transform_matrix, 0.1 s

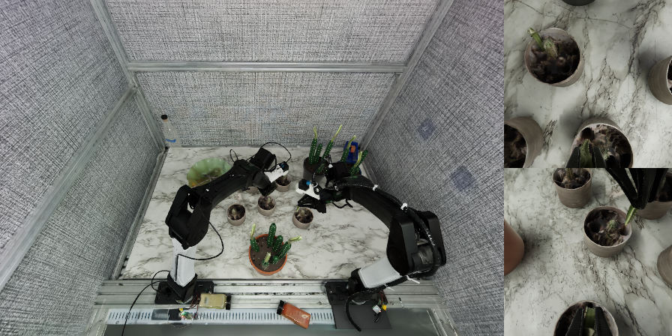R 295 -132 137, 9 72 -68, 99 -16 -3, 9. L 373 -15 137, 29 -44 -85, -87 -50 -4, 10. Camera -134 70 876, 64 0 -77, 0 -100 1
right matrix: 0.136 0.986 0.095 0.295 0.670 -0.162 0.724 -0.132 0.730 -0.035 -0.683 0.137; gripper: 0.009
left matrix: 0.405 -0.867 0.289 0.373 -0.751 -0.496 -0.436 -0.015 0.521 -0.041 -0.852 0.137; gripper: 0.010

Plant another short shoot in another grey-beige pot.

right matrix: 0.139 0.986 0.093 0.294 0.672 -0.162 0.723 -0.133 0.728 -0.038 -0.685 0.135; gripper: 0.006
left gripper: 0.006
